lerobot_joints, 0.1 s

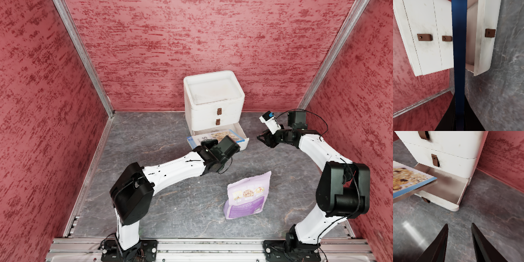R joints -4 98 71 -25 -30 -32, 447 -255 156, 57 45 -69, 63 -78 1, 42. L joints -54 106 85 -33 -45 41, 365 8 188, 81 9 -57, -56 -13 -82, 9. Camera -123 60 879, 64 -1 -77, 0 -100 1
{"right_j1.pos": -4.0, "right_j2.pos": 98.5, "right_j3.pos": 71.5, "right_j4.pos": -24.5, "right_j5.pos": -29.9, "right_j6.pos": -32.3, "right_grip.pos": 46, "left_j1.pos": -53.8, "left_j2.pos": 106.1, "left_j3.pos": 84.7, "left_j4.pos": -33.0, "left_j5.pos": -45.2, "left_j6.pos": 41.2, "left_grip.pos": 10}

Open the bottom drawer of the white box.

{"right_j1.pos": -9.4, "right_j2.pos": 102.9, "right_j3.pos": 80.2, "right_j4.pos": -34.5, "right_j5.pos": -40.6, "right_j6.pos": -44.8, "right_grip.pos": 46, "left_j1.pos": -54.6, "left_j2.pos": 111.9, "left_j3.pos": 92.3, "left_j4.pos": -36.0, "left_j5.pos": -47.0, "left_j6.pos": 38.8, "left_grip.pos": 0}
